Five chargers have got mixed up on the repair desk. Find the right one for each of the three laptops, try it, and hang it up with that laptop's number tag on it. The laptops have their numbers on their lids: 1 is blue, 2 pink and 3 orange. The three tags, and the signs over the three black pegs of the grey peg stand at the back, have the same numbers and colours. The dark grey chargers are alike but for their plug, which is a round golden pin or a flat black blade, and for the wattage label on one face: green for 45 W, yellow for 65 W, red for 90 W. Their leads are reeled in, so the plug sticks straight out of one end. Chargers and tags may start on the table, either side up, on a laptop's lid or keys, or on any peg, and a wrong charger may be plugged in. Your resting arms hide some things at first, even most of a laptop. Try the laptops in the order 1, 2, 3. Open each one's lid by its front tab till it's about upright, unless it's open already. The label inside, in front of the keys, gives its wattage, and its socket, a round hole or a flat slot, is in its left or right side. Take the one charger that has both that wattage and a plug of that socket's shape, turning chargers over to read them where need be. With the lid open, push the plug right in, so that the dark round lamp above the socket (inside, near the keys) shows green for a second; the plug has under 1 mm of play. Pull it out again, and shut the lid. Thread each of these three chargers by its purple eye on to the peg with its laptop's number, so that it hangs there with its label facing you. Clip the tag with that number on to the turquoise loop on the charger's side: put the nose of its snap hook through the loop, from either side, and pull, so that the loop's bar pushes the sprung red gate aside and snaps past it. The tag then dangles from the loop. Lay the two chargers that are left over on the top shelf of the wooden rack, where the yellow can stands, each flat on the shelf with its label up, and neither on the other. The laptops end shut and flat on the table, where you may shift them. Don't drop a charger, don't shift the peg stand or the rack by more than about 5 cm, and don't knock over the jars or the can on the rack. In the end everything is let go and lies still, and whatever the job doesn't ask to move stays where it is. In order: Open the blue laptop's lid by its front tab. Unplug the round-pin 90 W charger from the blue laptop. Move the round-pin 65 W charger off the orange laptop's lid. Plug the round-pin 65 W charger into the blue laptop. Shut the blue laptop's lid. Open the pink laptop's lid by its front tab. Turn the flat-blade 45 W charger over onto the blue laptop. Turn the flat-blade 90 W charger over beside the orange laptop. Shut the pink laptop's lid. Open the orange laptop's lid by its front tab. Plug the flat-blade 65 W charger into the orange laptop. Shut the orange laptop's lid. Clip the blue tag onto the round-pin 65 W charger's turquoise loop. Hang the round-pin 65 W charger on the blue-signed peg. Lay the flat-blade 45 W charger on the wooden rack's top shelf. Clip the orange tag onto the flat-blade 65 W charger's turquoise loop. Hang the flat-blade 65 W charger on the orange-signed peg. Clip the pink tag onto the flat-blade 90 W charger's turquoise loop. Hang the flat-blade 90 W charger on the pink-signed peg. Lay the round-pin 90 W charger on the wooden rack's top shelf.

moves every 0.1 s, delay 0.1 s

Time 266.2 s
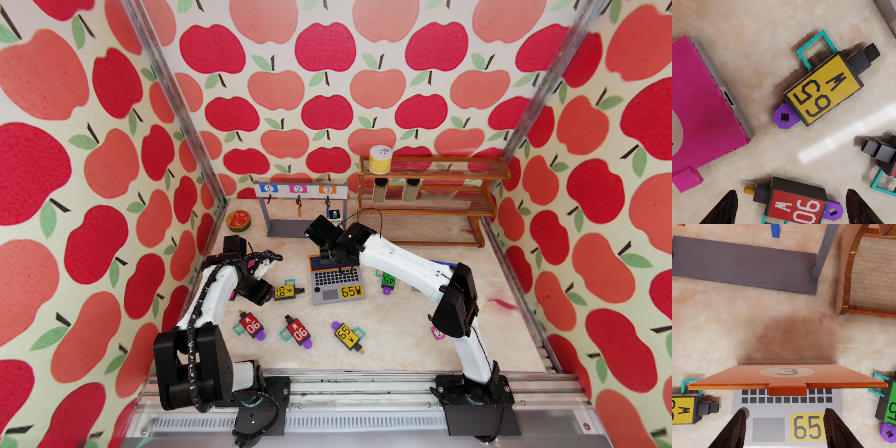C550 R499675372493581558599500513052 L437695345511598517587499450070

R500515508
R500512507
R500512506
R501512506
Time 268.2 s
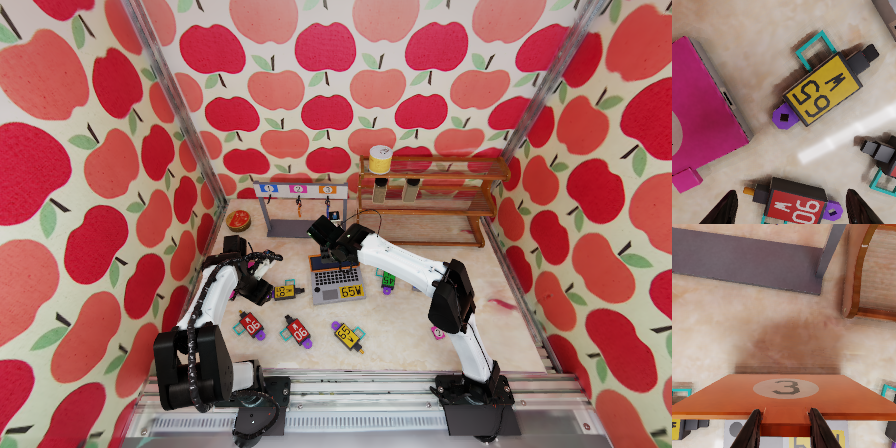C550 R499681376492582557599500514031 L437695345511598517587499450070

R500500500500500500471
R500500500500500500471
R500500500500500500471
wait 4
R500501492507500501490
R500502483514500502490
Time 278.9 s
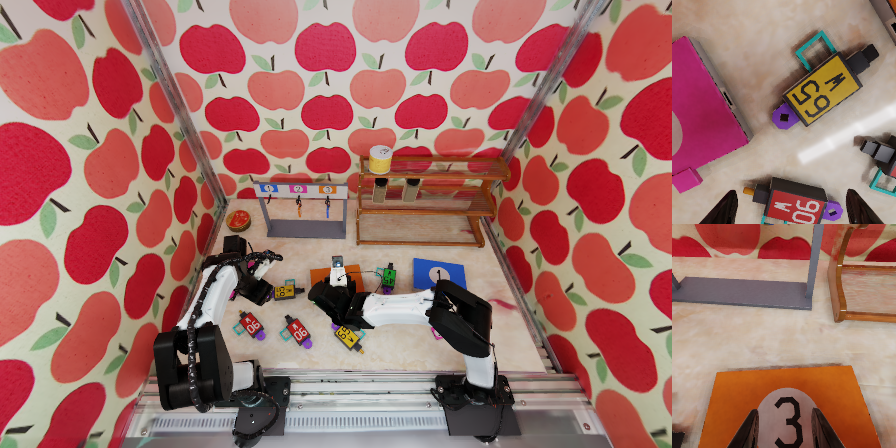C550 R499692365493540591600500507035 L437695345511598517587499450070

R489485542519502500500
R490487540518502500500
R490486541519502500500
R489485541520502500500
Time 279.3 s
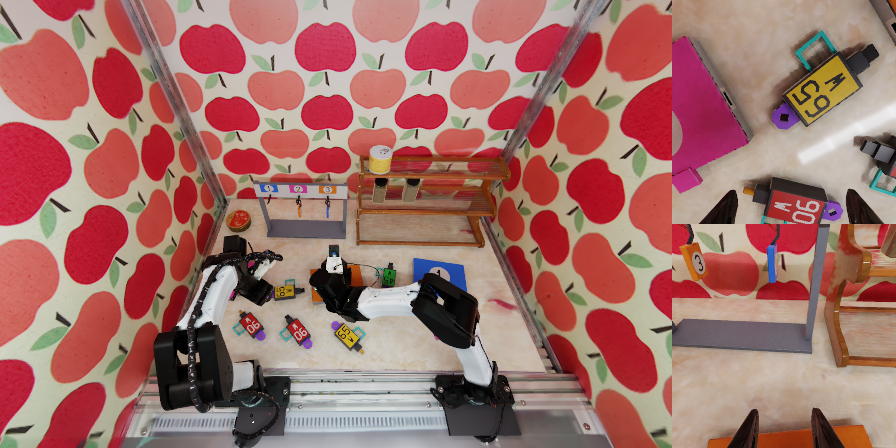C550 R497688376496525597600500505035 L437695345511598517587499450070

R489485538518501501500
R491486536517501501500
R492486531516501501500
R492489527515500500500
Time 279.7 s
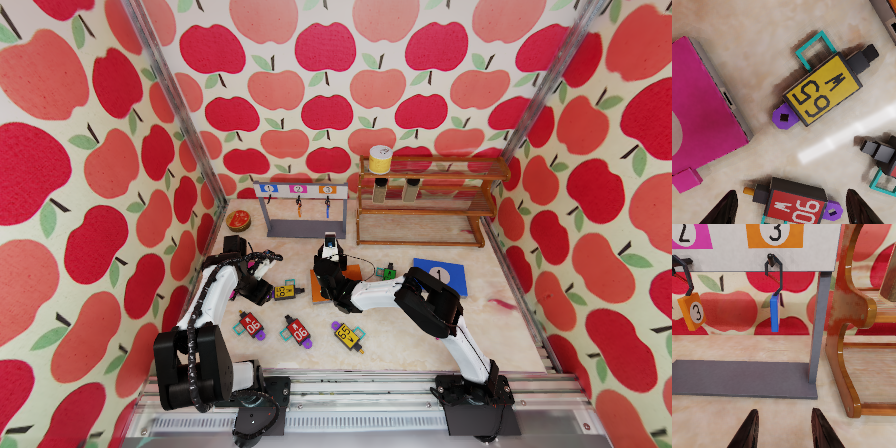C550 R495682388499507600600501501035 L437695345511598517587499450070

R493495522512500499500
R494499518509499498500
R494503512506498498500
R494505510505498498500
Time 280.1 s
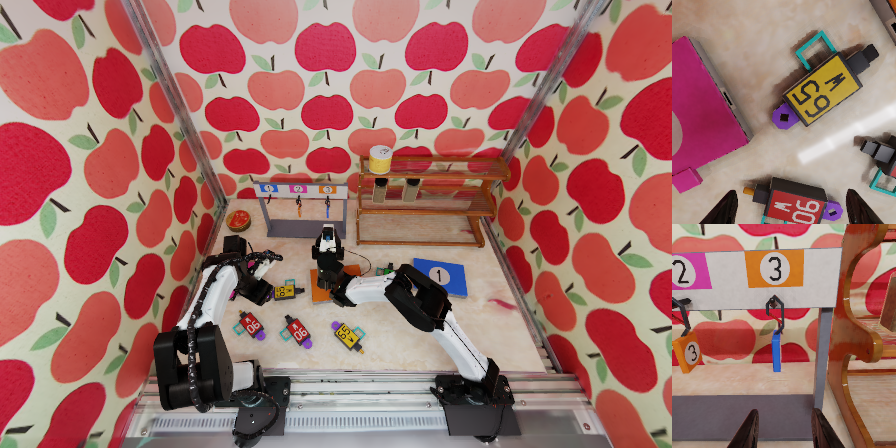C550 R494677395502495600600502498035 L437695345511598517587499450070

R494508509504497498500
R493511510504497498500
R494512511504497498500
R493512511504497498500
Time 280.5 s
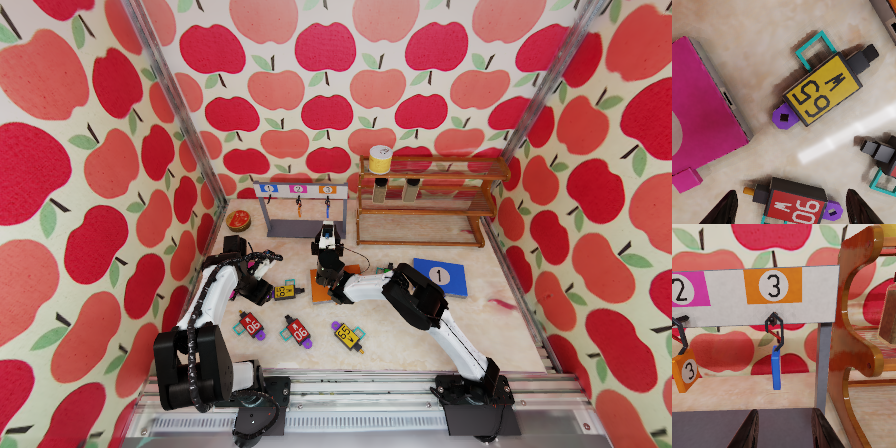C550 R493675397504490599600503496035 L437695345511598517587499450070

R492511510504496497500
R492511508503496497500
R493513505502495497500
R493514504501495497500
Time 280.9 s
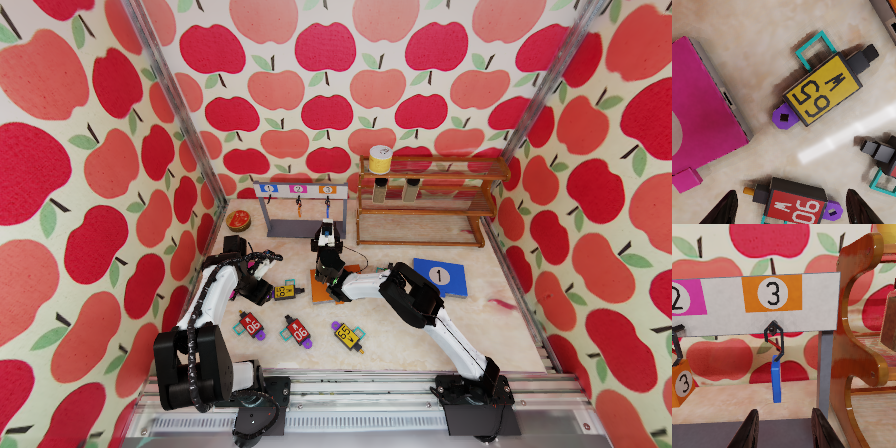C550 R493673400505486599600504495035 L437695345511598517587499450070

R493516503500495497500
R493517503499495497500
R493517503499496497500
R494515502499496497500
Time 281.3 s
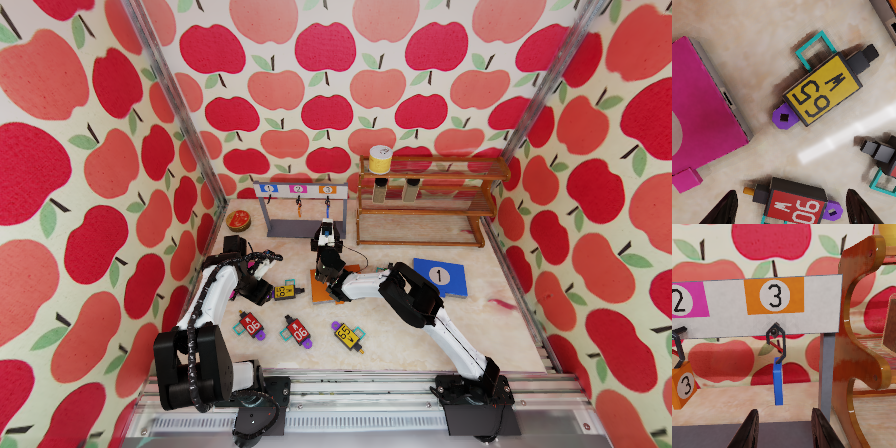C550 R493674400504486599600504497035 L437695345511598517587499450070

R496511501500497498500
R497503500
hold
hold
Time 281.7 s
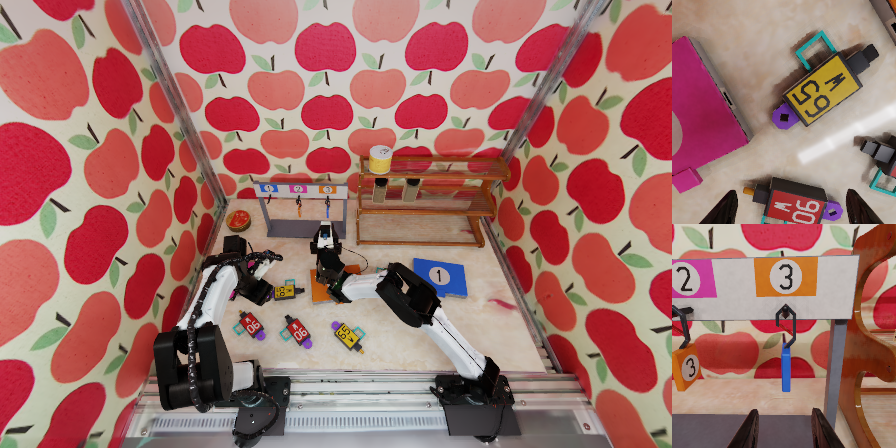C550 R491677400500486599600501500035 L437695345511598517587499450070

hold
hold
hold
R501500509497501499500
R501498518495501499500
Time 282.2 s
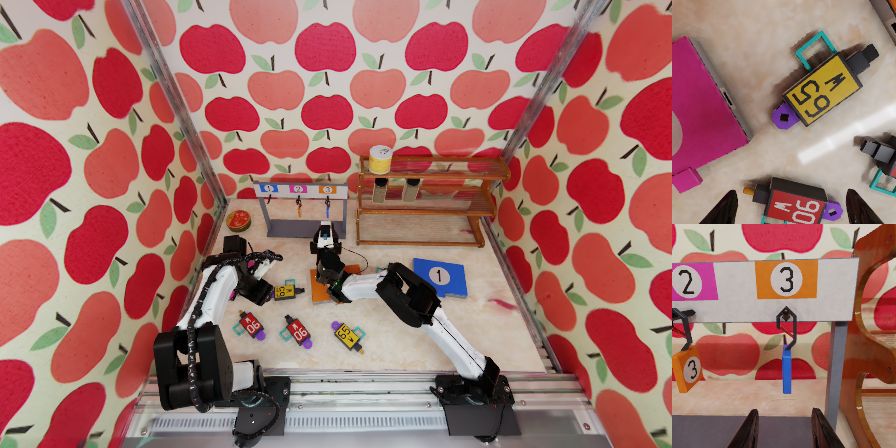C550 R491677401500486599600501500035 L437695345511598517587499450070

R501498518495501499500
R500499519495500500500
R498503516496500499500
R496503515496499499500
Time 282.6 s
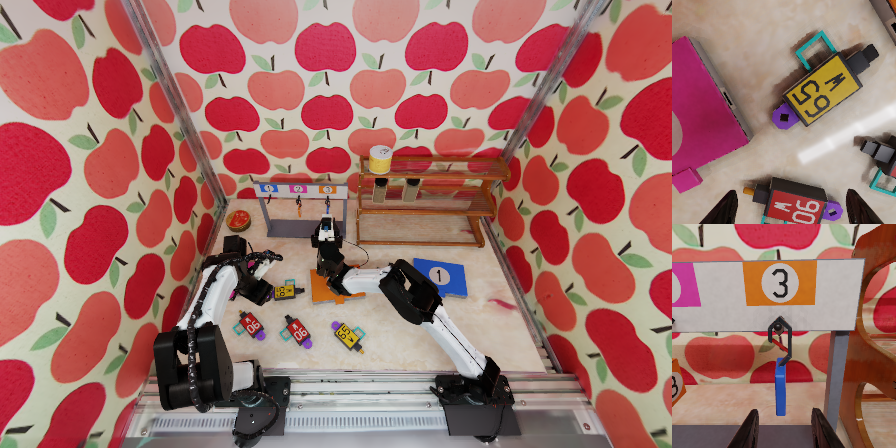C550 R492676406502489599600501498035 L437695345511598517587499450070

R497504514497499499500
R498506512496499499500
R498506510497499499500
R497505509
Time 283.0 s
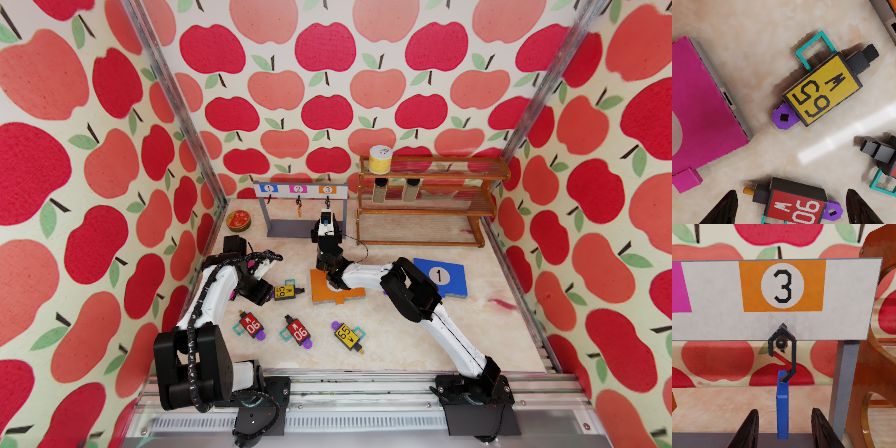C550 R492675411502491600600500498035 L437695345511598517587499450070

R497504509
R498504509
R499503508
R499503505
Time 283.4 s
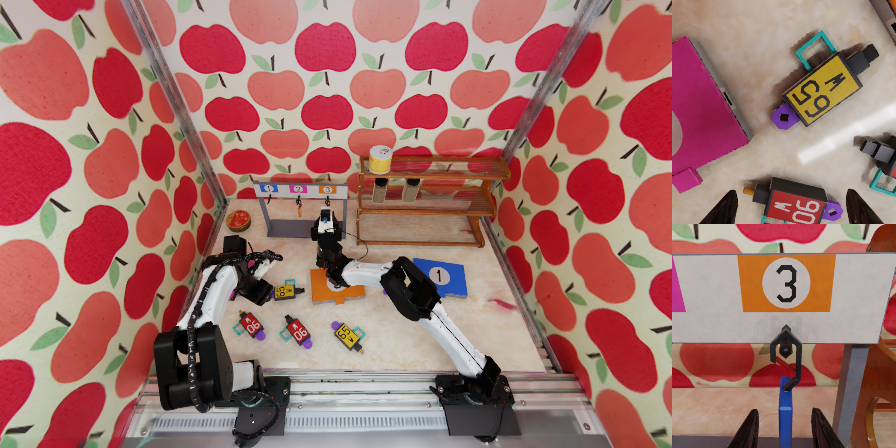C550 R492675413501491600600500499035 L437695345511598517587499450070

R499503503
R498503501
R498503501
R498502501
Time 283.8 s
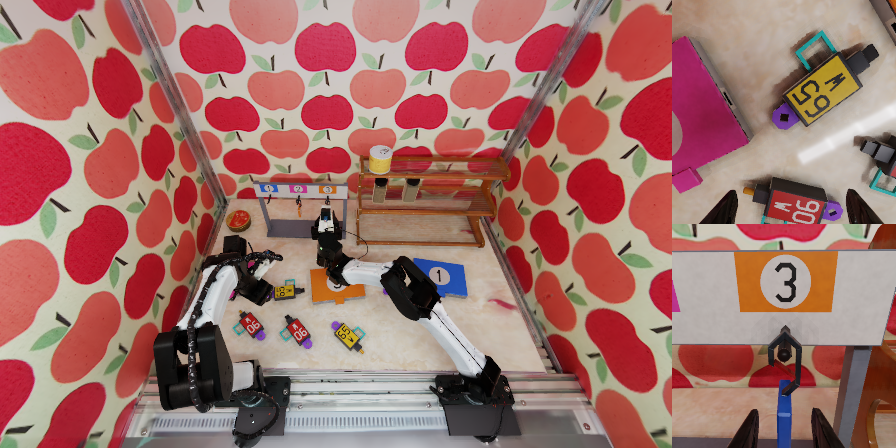C550 R491676414501492600600500499035 L437695345511598517587499450070

hold
hold
hold
hold
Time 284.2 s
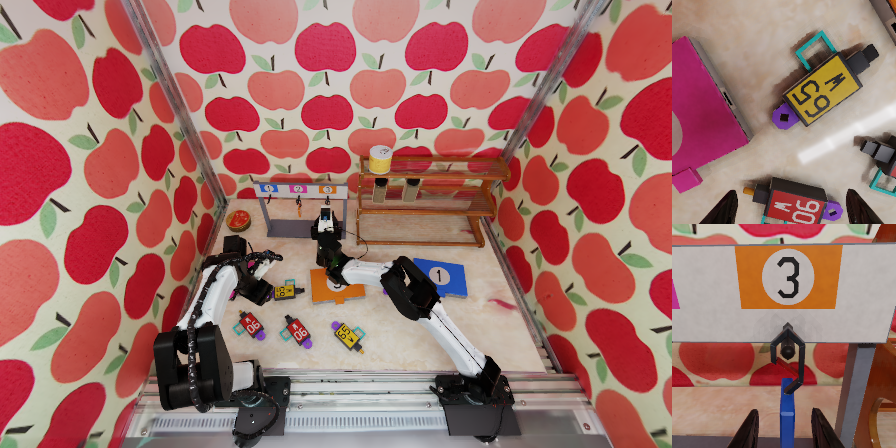C550 R491676414501492600600500499035 L437695345511598517587499450070

hold
R500500499500500500465
R500500499500500500465
R500500499500500500486
